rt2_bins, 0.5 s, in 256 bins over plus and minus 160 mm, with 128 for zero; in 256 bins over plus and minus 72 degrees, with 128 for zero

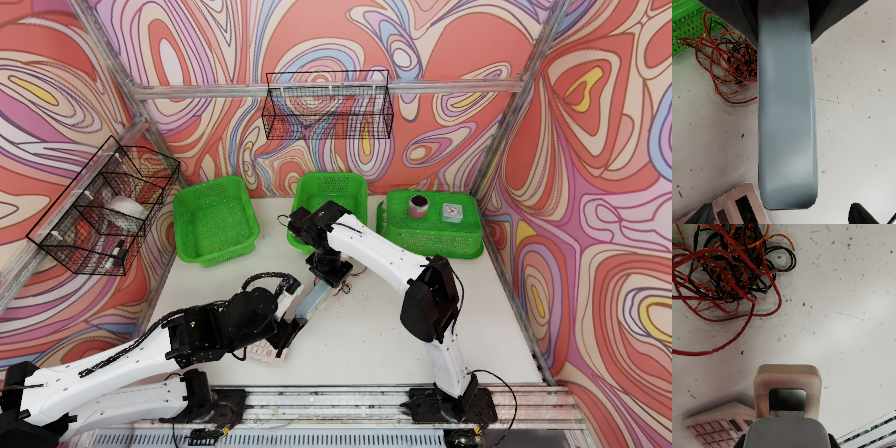R 260 -14 169, 1 0 -100, -64 -77 -1, 34. L 164 74 187, 52 -48 -70, -67 -74 1, 66. Camera -122 -52 853, 65 3 -76, 0 -100 -3

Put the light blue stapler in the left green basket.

0 127 129 128 128 128 128 255 126 126 128 128 128 127 72
